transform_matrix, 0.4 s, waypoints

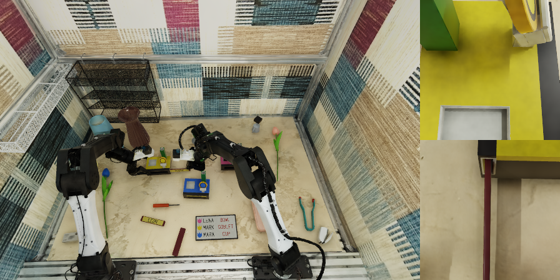R 403 33 44, -2 56 -83, 100 5 1, 3. L 427 222 31, 4 -67 -74, -100 -5 -1, 77. Camera -116 -60 887, 62 -1 -78, -3 -100 -1
right matrix: -0.045 0.999 -0.017 0.403 0.829 0.047 0.557 0.033 0.558 0.011 -0.830 0.044; gripper: 0.003
left matrix: 0.032 -0.999 0.038 0.427 -0.739 -0.049 -0.672 0.222 0.673 -0.006 -0.739 0.031; gripper: 0.077

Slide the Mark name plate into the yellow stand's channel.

right matrix: -0.044 0.999 -0.012 0.403 0.829 0.043 0.558 0.051 0.558 0.015 -0.830 0.044; gripper: 0.000
left gripper: 0.072
